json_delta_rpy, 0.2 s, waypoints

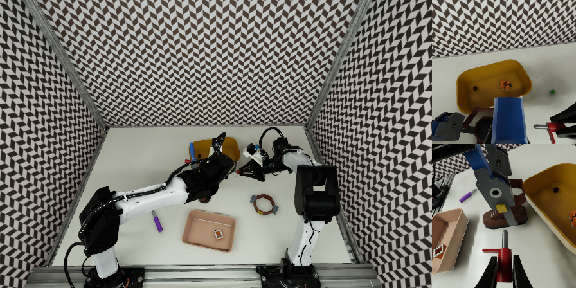R 362 -162 127, 6 90 -42, 94 -19 -27, 14. L 368 -60 215, 88 -15 -45, -17 -99 -1, 12. Camera -114 -56 892, 63 0 -77, -1 -100 -1

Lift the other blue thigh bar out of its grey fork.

{"right": {"position": {"x": 29.4, "y": 12.9, "z": -34.7}, "rotation": {"roll": -7.4, "pitch": -9.3, "yaw": -0.3}, "grip": 0.00}, "left": {"rotation": {"roll": 0.0, "pitch": 0.0, "yaw": 0.1}, "grip": 0.00}}
